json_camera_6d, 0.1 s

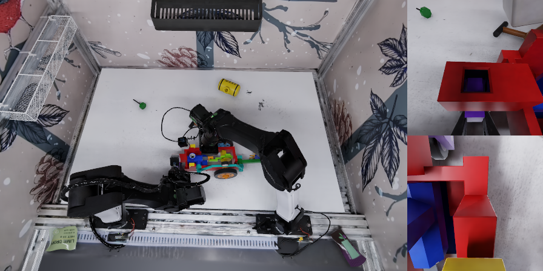R 5 59 928, -18 44 88, -6 -90 44, 12. L -103 125 912, -5 -57 82, 100 -4 4, 17. Camera 908, -1 -45 -89
{"right": {"position": [0.005, 0.059, 0.928], "rotation": [-0.981, -0.024, -0.190, -0.063, -0.897, 0.438], "gripper": 0.012}, "left": {"position": [-0.103, 0.125, 0.912], "rotation": [-0.011, -0.823, -0.567, 0.999, -0.039, 0.037], "gripper": 0.017}}

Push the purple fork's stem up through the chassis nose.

{"right": {"position": [0.005, 0.062, 0.932], "rotation": [-0.982, -0.028, -0.189, -0.061, -0.893, 0.446], "gripper": 0.000}, "left": {"position": [-0.104, 0.126, 0.912], "rotation": [0.006, -0.824, -0.567, 0.998, -0.026, 0.048], "gripper": 0.000}}
